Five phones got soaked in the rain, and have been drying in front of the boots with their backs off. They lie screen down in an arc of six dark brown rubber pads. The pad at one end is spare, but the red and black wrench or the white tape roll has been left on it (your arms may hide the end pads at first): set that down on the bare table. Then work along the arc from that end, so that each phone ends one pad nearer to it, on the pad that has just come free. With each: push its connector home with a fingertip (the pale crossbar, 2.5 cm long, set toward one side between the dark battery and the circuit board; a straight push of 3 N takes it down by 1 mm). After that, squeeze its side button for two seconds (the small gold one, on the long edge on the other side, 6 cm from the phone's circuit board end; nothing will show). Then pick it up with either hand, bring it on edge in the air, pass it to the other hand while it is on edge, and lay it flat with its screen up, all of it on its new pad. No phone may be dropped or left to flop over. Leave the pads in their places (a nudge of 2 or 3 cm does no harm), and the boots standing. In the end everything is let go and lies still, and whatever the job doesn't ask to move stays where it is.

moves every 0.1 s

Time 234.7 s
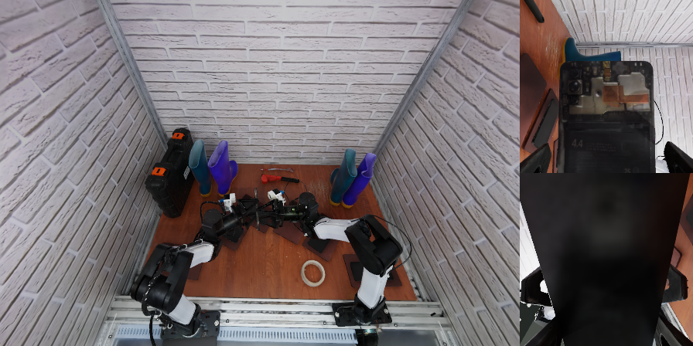C550 R501683349400501492501600499073 L502683359583500556499400501093

L499499500501500501467
L499499500501500501467
L500499500500500500482
L499498500500500500488
L499499500500500500488
L500499500500500500488
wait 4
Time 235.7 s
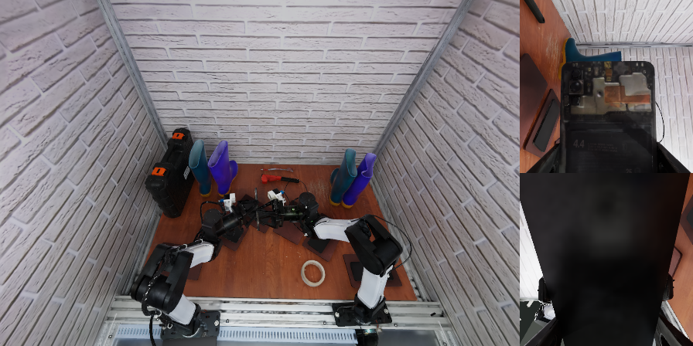C550 R501683349400501492501600499073 L502683359583500556499400501073

R500501500500500500521
R500500500500500500521
R500501500500500500516
L499495500
L500494500
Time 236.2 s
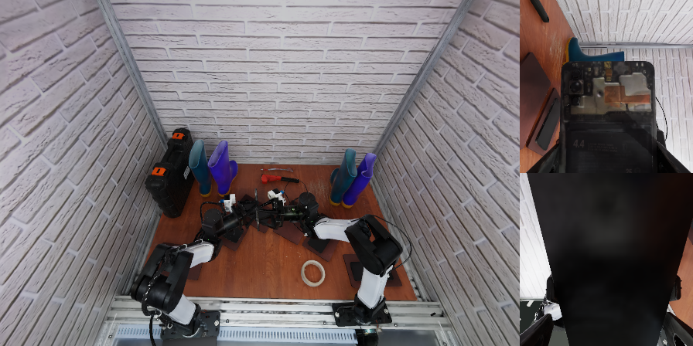C550 R501683349400501492501600499092 L502685359583502556500400503073

L500494500
R502501500 L500494500
R505501500 L500495500
R512501500 L500495500
R516501500 L500495500
R515500498 L499495500
R513495497 L500496500
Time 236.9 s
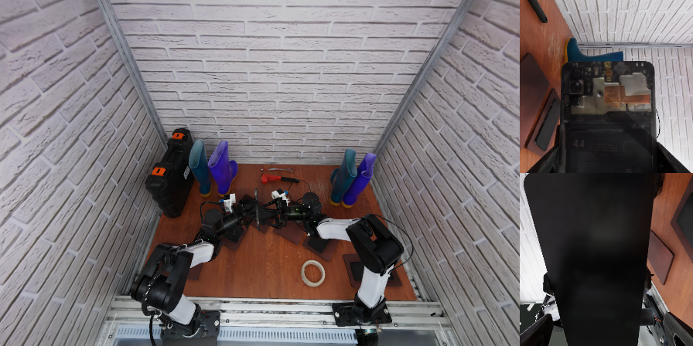C550 R506685351400502494502600497092 L502684359583501556500400502073

R511492495502498501500 L500497500
R512490495502498501500 L500498500
R512490495502498501500
R511489494502498501500
R511490494502498501500
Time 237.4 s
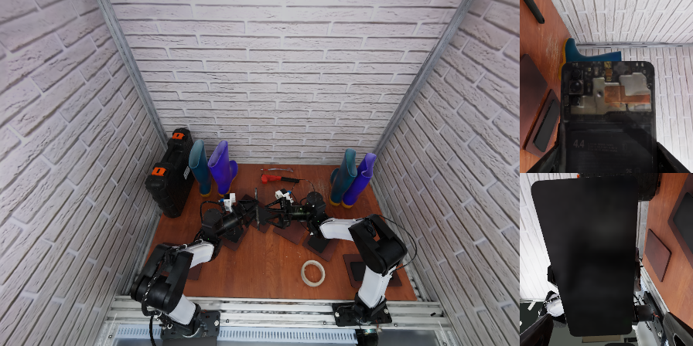C550 R510685352400502494502600497092 L502683359583500556499400501073

R509491494502498501500
R506491495
R503491495
R502491494
R502491495
